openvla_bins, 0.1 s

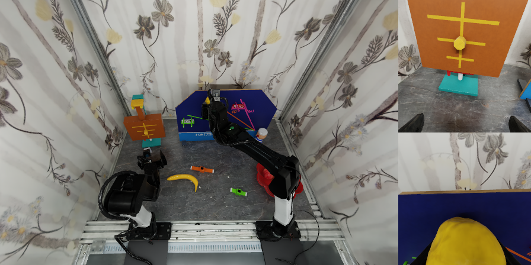R 61 -143 803, -7 -67 74, 100 -2 7, 59. L -264 125 914, -25 -64 73, 96 -24 12, 95. Camera 912, 1 -63 -78

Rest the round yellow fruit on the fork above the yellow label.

128 128 128 128 128 128 48 128 128 128 128 128 128 255
